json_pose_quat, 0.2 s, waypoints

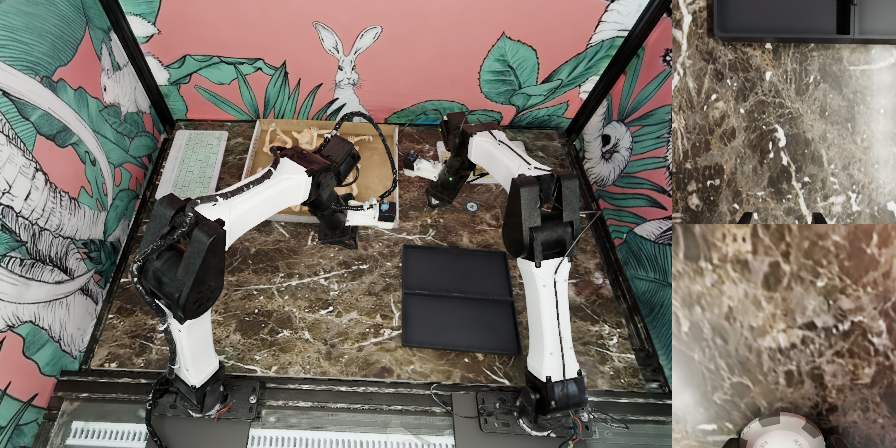R 486 -169 14, 8 15 -98, 87 -49 0, 38. L 298 38 118, -3 -41 -91, -100 3 2, 27. Camera -119 46 831, 54 3 -84, 5 -100 -1
{"right": {"position": [0.486, -0.169, 0.014], "rotation": [0.044, -0.860, -0.502, -0.075], "gripper": 0.038}, "left": {"position": [0.298, 0.038, 0.118], "rotation": [0.157, 0.681, -0.701, 0.141], "gripper": 0.027}}

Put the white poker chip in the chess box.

{"right": {"position": [0.487, -0.170, 0.024], "rotation": [0.039, -0.862, -0.501, -0.074], "gripper": 0.032}, "left": {"rotation": [0.157, 0.681, -0.701, 0.143]}}
